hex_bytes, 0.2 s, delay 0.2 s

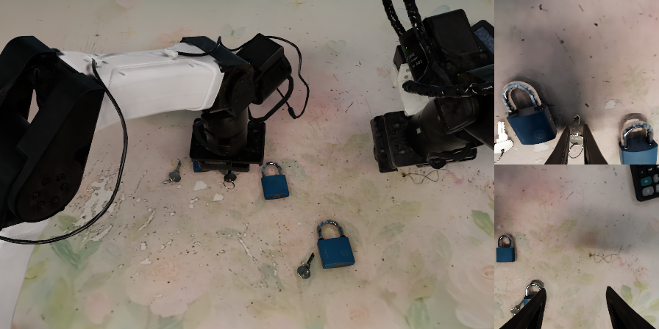R 201 594 419, -6 91 40, 99 0 15, 68. L -34 702 465, 1 99 13, 100 0 -8, 15. Camera 716, -1 83 56, 100 1 0

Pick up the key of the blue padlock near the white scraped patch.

8008008008008008004377E68028097FF7FB806F72
